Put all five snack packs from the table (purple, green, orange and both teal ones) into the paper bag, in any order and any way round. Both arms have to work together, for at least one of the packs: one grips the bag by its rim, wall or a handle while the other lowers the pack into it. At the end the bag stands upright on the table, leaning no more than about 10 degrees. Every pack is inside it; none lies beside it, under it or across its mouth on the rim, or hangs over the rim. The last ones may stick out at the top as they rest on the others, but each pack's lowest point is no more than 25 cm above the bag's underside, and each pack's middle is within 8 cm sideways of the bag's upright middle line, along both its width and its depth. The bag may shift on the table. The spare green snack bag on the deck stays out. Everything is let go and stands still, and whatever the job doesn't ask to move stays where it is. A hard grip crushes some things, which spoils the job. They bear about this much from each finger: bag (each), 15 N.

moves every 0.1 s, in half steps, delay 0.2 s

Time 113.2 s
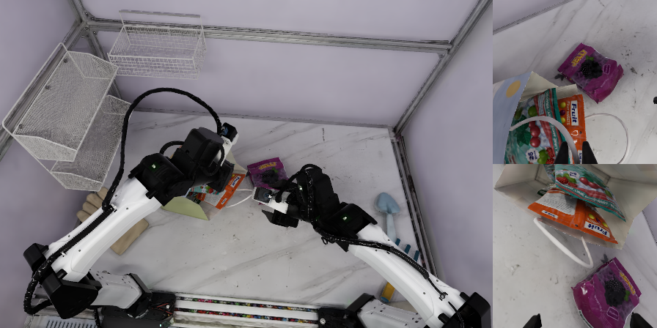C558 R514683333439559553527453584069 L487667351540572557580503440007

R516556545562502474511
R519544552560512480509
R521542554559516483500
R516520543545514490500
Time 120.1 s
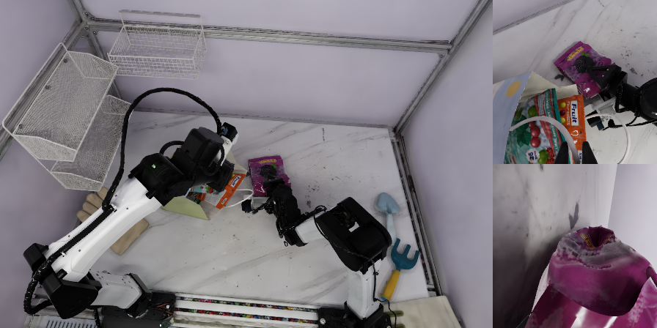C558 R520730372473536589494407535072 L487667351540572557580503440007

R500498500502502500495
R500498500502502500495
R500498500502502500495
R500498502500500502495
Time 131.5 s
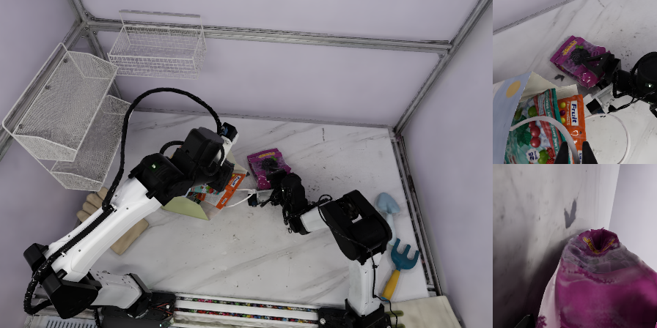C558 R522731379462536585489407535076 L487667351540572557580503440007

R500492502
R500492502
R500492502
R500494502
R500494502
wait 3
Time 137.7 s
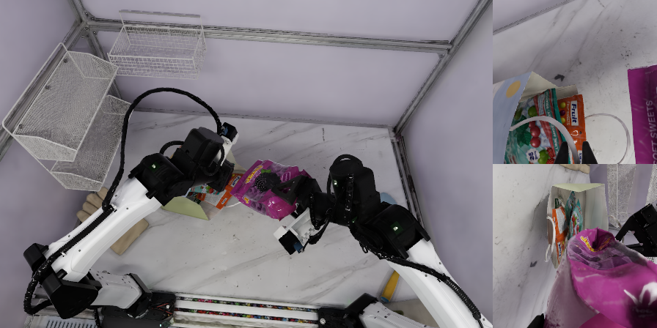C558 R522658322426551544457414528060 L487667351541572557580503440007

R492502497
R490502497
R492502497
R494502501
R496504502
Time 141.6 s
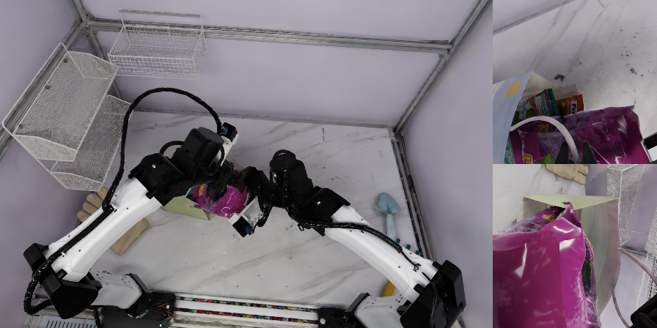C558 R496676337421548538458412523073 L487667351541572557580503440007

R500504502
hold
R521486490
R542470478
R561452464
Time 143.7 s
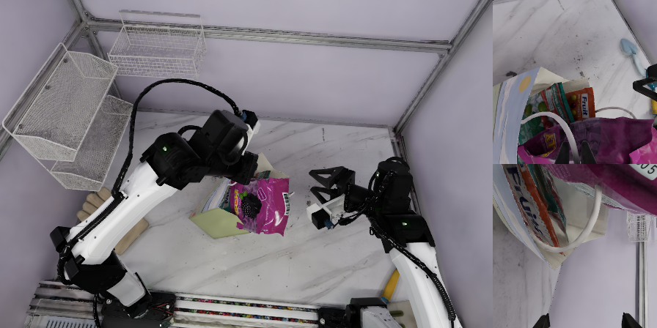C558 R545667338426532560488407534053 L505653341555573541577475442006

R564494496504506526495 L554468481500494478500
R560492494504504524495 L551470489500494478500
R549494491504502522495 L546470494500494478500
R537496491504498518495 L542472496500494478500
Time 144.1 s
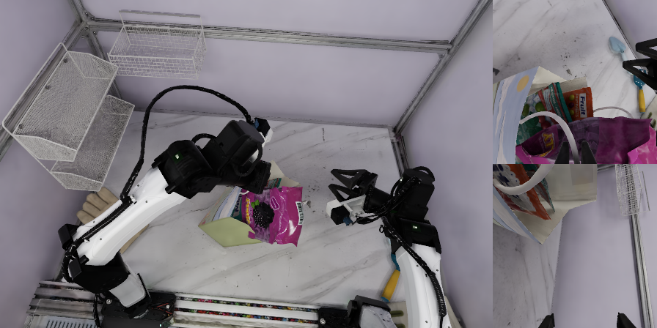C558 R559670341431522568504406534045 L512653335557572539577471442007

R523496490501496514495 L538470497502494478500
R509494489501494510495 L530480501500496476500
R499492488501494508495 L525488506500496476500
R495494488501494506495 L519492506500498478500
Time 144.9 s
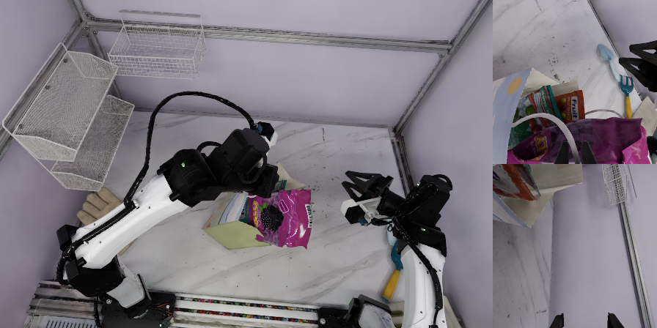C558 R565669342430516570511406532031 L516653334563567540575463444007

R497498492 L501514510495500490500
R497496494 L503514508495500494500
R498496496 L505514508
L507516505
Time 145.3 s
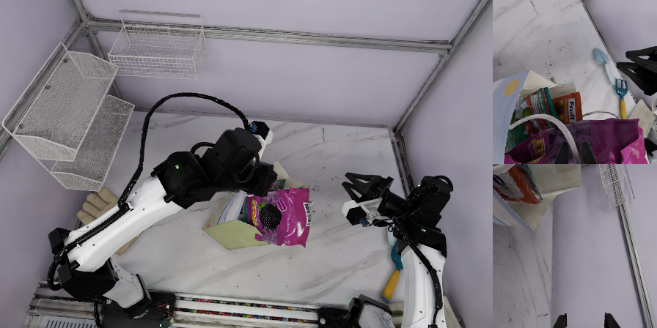C558 R565669341429515569513406533028 L516653335566564540573460445007

L507514505
L507516505
L507516505
L505514506
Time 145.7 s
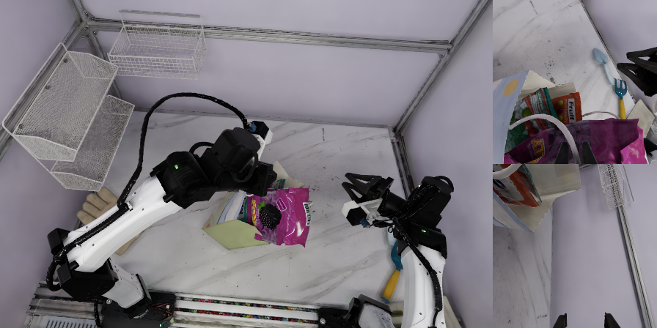C558 R564669341429514569513406533028 L516653335566564540573459445007

L503514506
L500514504
L500514502
L498514502
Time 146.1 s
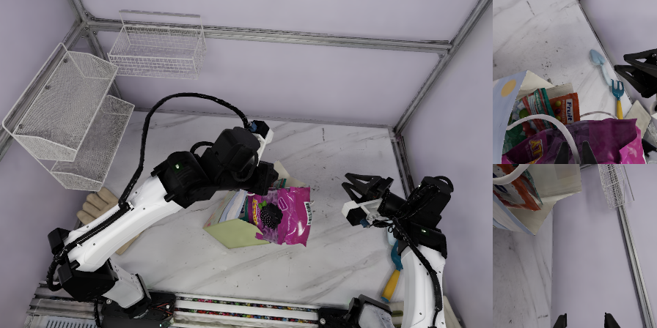C558 R564669340429515569513406533028 L517653335567563539572458445007

L498514502
L498514502
L496514502
L498512500
L498512500
L498512500
L498512500
L496512500
L498512500
L498512500
L498510500
L498510500
L496510500
L496510500
L475508516494498497500
L453504530489498489500
L432504542484500483500
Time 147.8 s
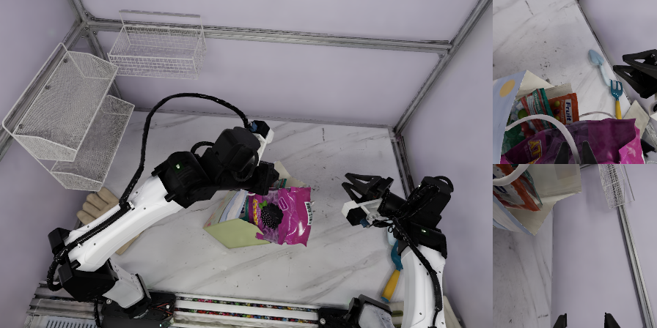C558 R565669341429515569513406533028 L517653335568562539571456445007

L424504545484500481500
L428508543484502483500
L429512539485504485500
L431514534487506485500
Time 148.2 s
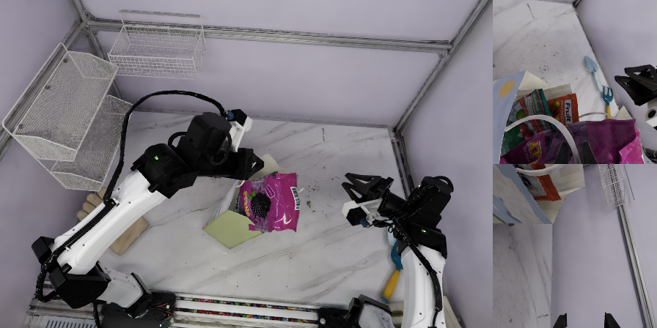C558 R565669341429515569513406533028 L506651344575555536566442452007

L431516531487508485500
L434518522489508485500
L445518515491510487500
L458516506493510491500
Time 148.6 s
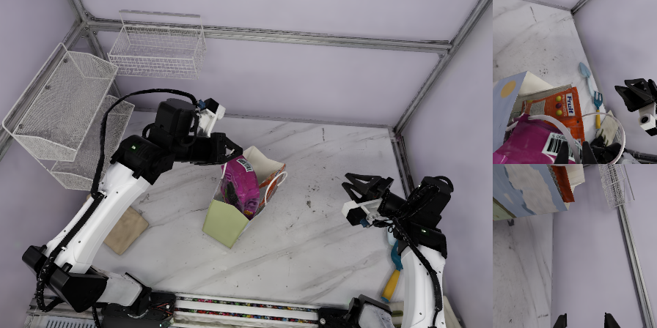C558 R565669341429515569513406533028 L496652351580550533560432458007

L477512494497510494500
L485510491498508496500
L485508491498508496500
L485508493498506496500
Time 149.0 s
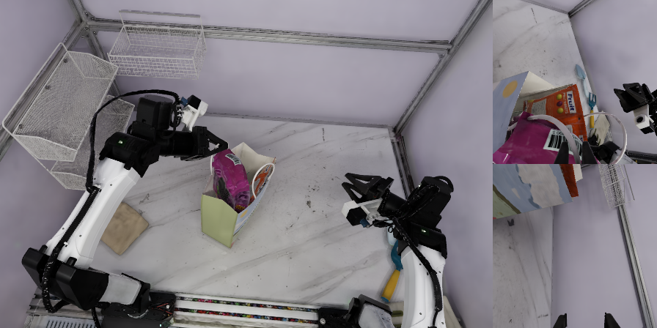C558 R565669341429515569513406533028 L488654356584545531554426461007

L487506491498506496500
L489506493498506496500
L489504491498506496500
L489504493498506496500
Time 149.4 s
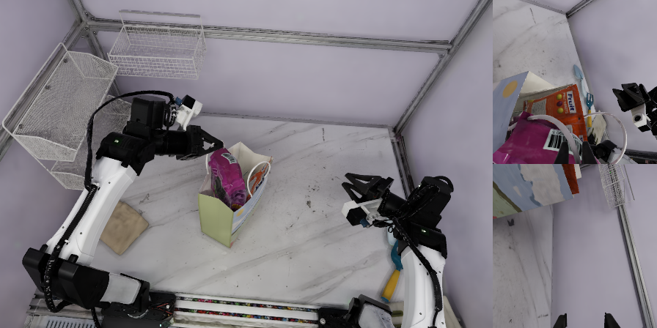C558 R565669341429515569513406533028 L485654357586542530551423461007

L491504491498506498500
L497502488
L497502490
L499502490
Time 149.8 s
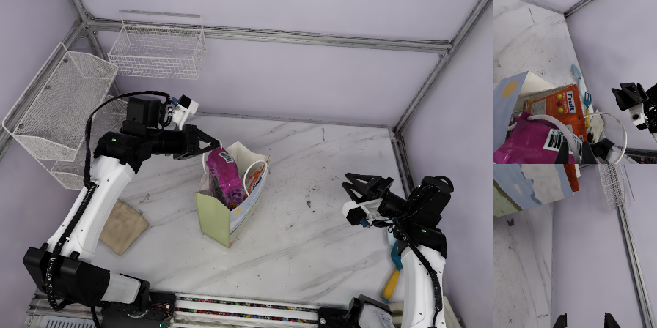C558 R565669341429515569513406533028 L483655358587541528549422461007

L499502490
L499502490
L499502490
L499502492
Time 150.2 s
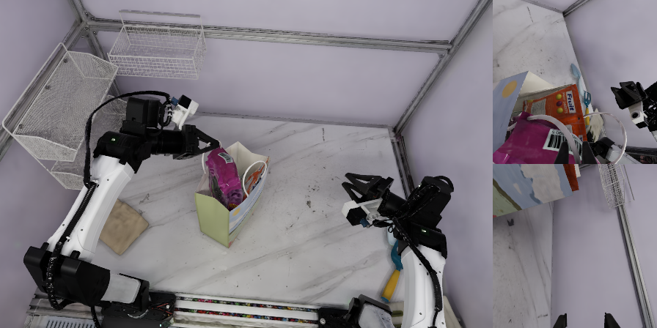C558 R565669341429515569513406533028 L483655357587540528549422461007

L501502492
L501500492
L501500492
L499500492
L499500494
L500500496
hold
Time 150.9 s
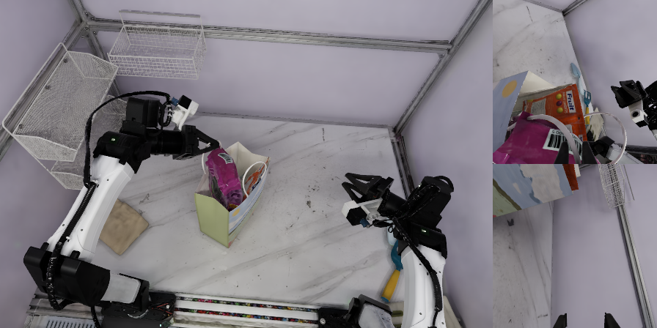C558 R565669341429515569513406533028 L483655357587540527548422460007

hold
hold
L498496498500498500540
L498492500500498500540
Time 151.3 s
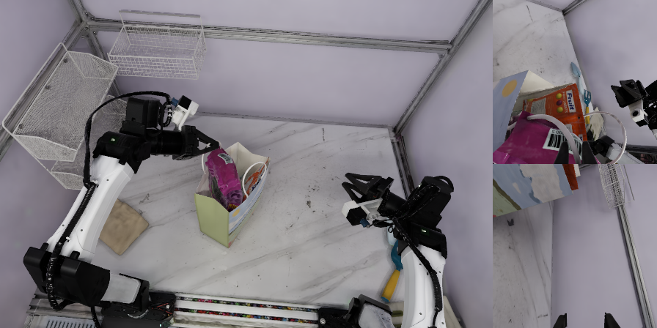C558 R565669341429515569513406533028 L483655357587541527548422460007

L486474497506500497526
L471454495511504493500
L461436492517506492500
L457422488521508490500
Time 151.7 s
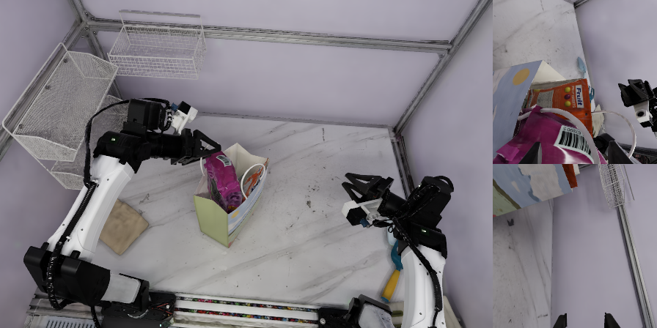C558 R565669341429515569513406533028 L481659355584547526553421470049

L466418481523512490500
L472420478521516490500
L474420480519516490500
L476420480519516488500
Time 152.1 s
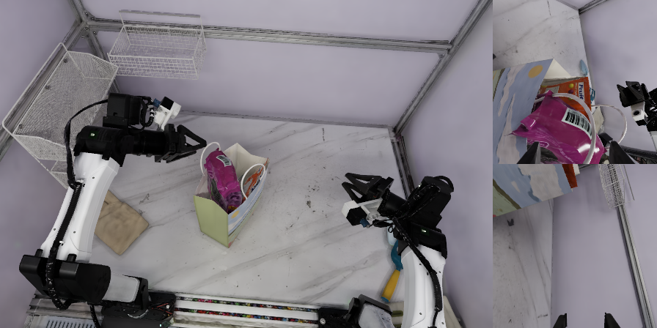C558 R565669341429515569513406533028 L471652354583548529555421472050

L488438481519514488500
L502452482519514488500
L511462487519514490500
L512460495521512490500
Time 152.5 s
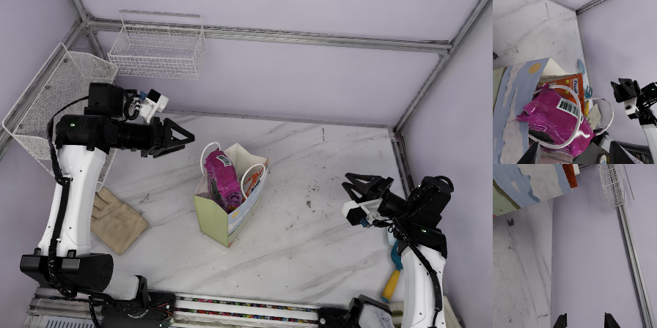C558 R565669341429515569513406533028 L467647353584547528554421472050

L510458499523512490500
L510456501525512490500
L510460501523510490500
L506470503517506492500
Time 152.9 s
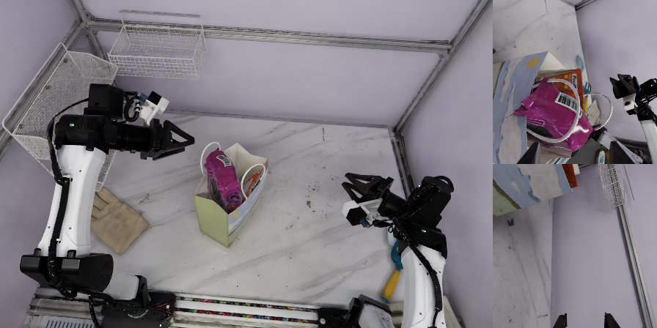C558 R565669341429515569513406533028 L467646351585546526553421469050

L504482504512504495500
L500488502508502497500
L500492500
L498496500
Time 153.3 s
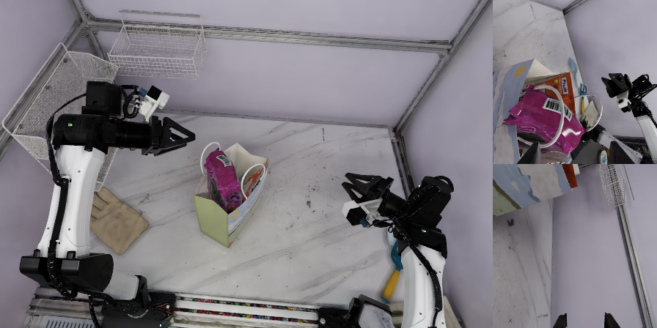C558 R565669341429515569513406533028 L469643352587541526549421462050

hold
hold
hold
hold
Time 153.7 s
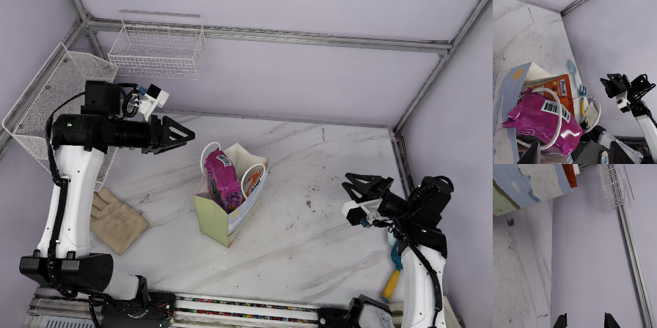C558 R565669341429515569513406533028 L468642352587541526548421461050

hold
hold
hold
hold
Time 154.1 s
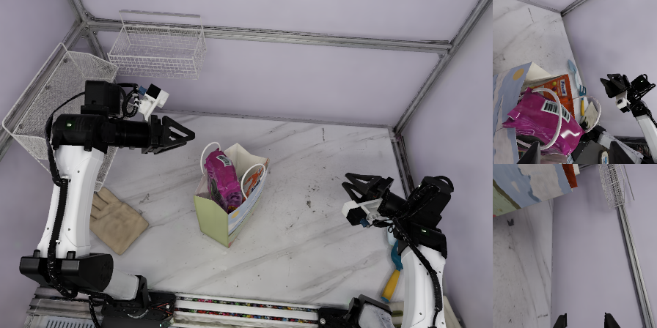C558 R565669341429515569513406533028 L468642352587541526548421461050

hold
hold
hold
hold
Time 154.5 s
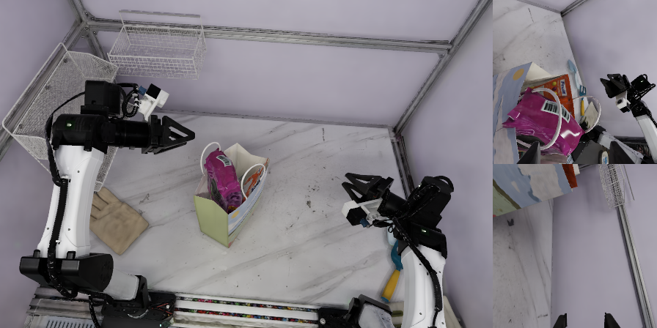C558 R565669341429515569513406533028 L468642352587541527548421461050

hold
hold
hold
hold
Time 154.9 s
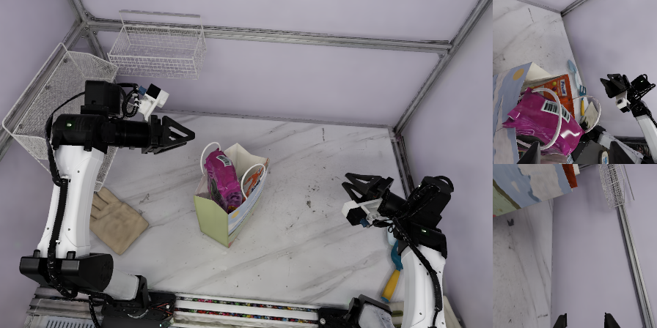C558 R565669341429515569513406533028 L468642352587541527548421461050

done
